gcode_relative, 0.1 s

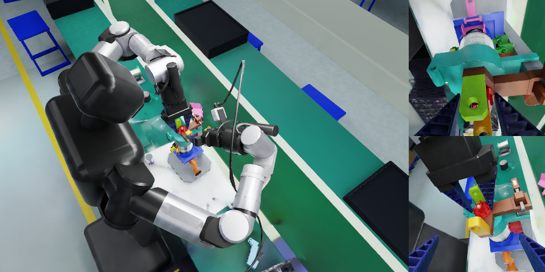R 312 -65 381, -27 83 -49, 91 6 -41, 102. L 284 23 321, -1 -24 -97, 100 -7 0, 46. Camera 26 -536 1228, 29 45 -84, 83 -55 0

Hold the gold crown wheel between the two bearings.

T1 G91 G1 X1.2 Y-10.1 Z-12.2 A-3.1 B-1.0 C0.6 S60.8
T2 G91 G1 X0.3 Y-1.1 Z7.0 A0.0 B0.0 C0.0 S46.2
